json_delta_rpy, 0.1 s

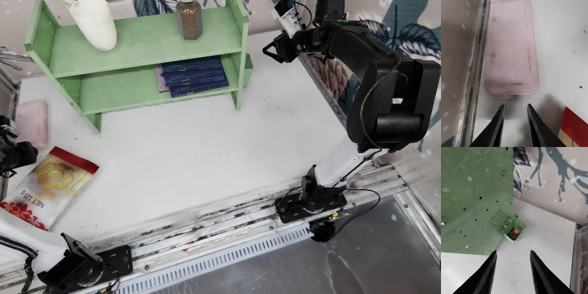R 427 -324 224, 72 43 -55, 51 -86 -1, 50. L 393 475 33, 60 3 -80, 3 -100 -1, 37. Camera -126 7 714, 47 -15 -87, -29 -96 0

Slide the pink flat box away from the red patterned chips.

{"left": {"position": {"x": 0.3, "y": 0.1, "z": 0.6}, "rotation": {"roll": 0.0, "pitch": -0.1, "yaw": 0.2}, "grip": 0.39}}
